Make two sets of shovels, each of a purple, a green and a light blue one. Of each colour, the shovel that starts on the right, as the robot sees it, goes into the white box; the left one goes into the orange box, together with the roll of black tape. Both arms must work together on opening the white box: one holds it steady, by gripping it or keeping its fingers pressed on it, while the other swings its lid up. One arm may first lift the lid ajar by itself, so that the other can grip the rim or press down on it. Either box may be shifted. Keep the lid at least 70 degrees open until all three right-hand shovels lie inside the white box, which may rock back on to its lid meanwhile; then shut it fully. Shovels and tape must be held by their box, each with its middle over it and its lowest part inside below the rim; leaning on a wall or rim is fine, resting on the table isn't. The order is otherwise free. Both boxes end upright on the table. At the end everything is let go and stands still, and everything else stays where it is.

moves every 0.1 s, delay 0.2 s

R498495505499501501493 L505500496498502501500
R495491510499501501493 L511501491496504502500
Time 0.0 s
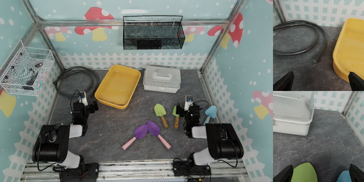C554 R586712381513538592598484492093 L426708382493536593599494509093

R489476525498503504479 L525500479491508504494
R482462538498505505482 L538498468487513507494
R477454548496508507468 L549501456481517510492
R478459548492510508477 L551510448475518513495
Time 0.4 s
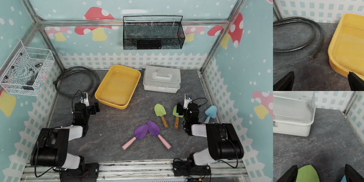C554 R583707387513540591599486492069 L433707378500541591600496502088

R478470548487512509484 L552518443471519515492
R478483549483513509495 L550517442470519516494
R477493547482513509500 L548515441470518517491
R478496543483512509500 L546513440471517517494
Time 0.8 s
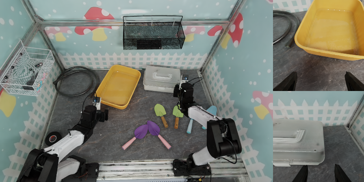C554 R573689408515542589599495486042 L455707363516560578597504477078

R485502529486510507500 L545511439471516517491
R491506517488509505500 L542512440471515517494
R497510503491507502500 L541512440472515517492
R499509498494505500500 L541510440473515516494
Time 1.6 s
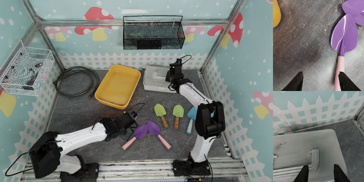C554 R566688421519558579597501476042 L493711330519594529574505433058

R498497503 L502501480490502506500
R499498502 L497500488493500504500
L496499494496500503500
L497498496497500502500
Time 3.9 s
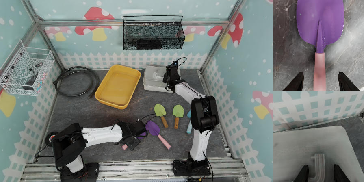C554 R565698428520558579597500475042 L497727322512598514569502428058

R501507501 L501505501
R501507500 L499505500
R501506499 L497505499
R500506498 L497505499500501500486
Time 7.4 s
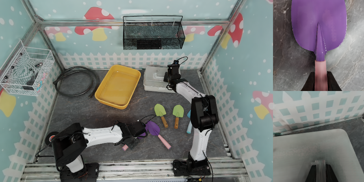C554 R566698430516561577598501479017 L499722322517597516569500428020

R523486522495496500490 L499449517500500502490
R522484523496495499490 L493465526497500507490
R522483524498495499490 L485479551496498509490
R521481525499494499490 L481489570496498509490
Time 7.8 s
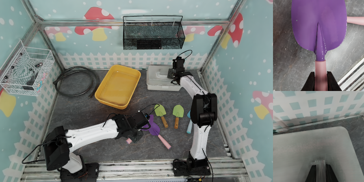C554 R572698435513570570599500483017 L504701328524595520570497428020

R521480525500494499490 L479491580497499508490
R521479526500494499490 L480489582498500505490
R517478523502495499490 L479488579498502503490
R512478519504496499490 L476491577497502503490
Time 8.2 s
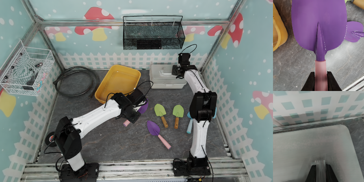C554 R579698441509576565599499488017 L497695354515597519576501435020

R506478514505497499490 L470498571496501503490
R502478513507498499490 L467504567496501502490
R502478513508499498490 L457515555496501502490
R502478513509499499490 L449522548496500501490
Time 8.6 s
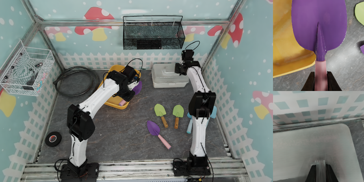C554 R582698442507579561600498491017 L487691381513597520579502439020

R501478513509499499490 L443529539497500501490
R501478513509499499490 L443532538498499500490
R501478513509500499490 L457536533
R501479512509500499490 L471541529501501498490
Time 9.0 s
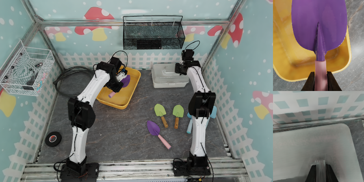C554 R582698442507579561600498491017 L467696394510598517582501443020

R500480511509500499490 L488547523501503498490
R500481511508500499490 L498547521501503498490
R500482509507500499490 L505547521502503498490
R501484506506501499490 L507546520503503497490
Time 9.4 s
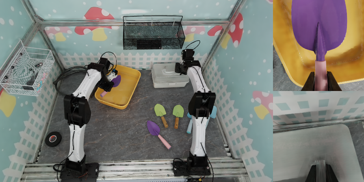C554 R582697444506577563600498492017 L457707399509598515583501444020

R501489504504501499490 L507547518503502498490
R501493501 L508547518503502498490
R502495499 L508542518503502498490
R502496498 L506538516503502498490
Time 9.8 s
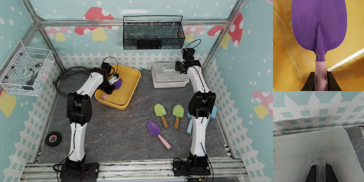C554 R582694446506574566600499492017 L458719402510598515582501443020

R502496499 L505527512502501498490
R502496498 L505518509502501498490
R502496498 L505513507502501498522
R502496498 L504512506501501498522
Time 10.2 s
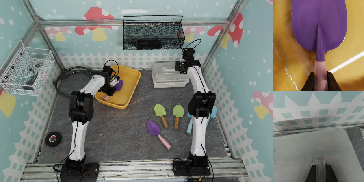C554 R582694446506574567600499492017 L458725405510598516582501443020

R502496498 L503512504500501498518
R502497498 L503512503
R501498498 L503512502
R500499499 L502510501
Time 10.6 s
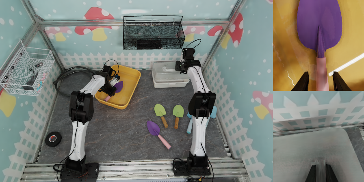C554 R583693446508574567600498491017 L459726406511598518582501443040

L501505500
hold
hold
hold
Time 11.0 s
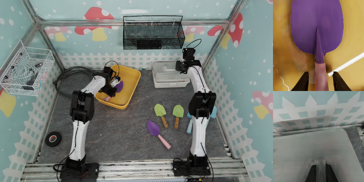C554 R583693446509574567599498490017 L460728406512598517582500442040

hold
L500491501502500500500
L500482502503500500500
L500460503506500499500
L500437505508500498500
L502418502510501499500
L505405499511502499500
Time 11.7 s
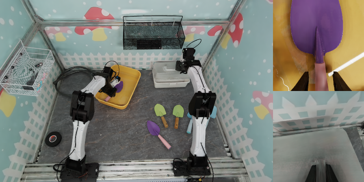C554 R583693446509574567599498490017 L460727406512598516582500442040

L511429480508508503485
L517460464504513508485
L543482476514525513478
R499502500 L566489501528534516486
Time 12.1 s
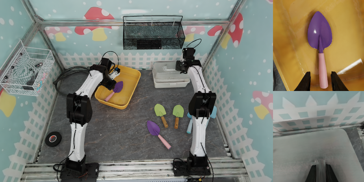C554 R583693446509574567599497490017 L463705405514596526578506438026

R499502500 L585483528543539514480
L593473543552540512487
L589463547557540509500
L585460547559540508500
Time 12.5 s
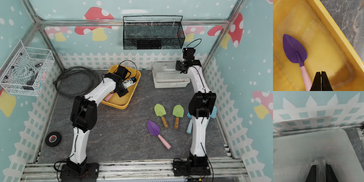C554 R583693446508574567599497490017 L489711401514590541544531416000

L577469541555538508500
L574476539553537508500
L570485534548534508500
L568491528545532508500
